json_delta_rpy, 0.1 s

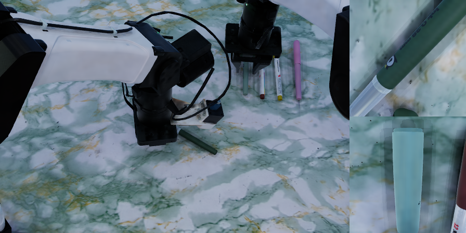R 413 -87 18, 0 0 -100, 0 -100 0, 29. L 238 77 15, -1 2 -100, -97 -23 0, 16. Camera -109 9 707, 49 5 -87, 10 -100 0

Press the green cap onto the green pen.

{"right": {"grip": 0.32}, "left": {"position": {"x": 2.3, "y": 0.2, "z": 7.3}, "rotation": {"roll": -1.0, "pitch": -0.2, "yaw": 1.4}, "grip": 0.00}}
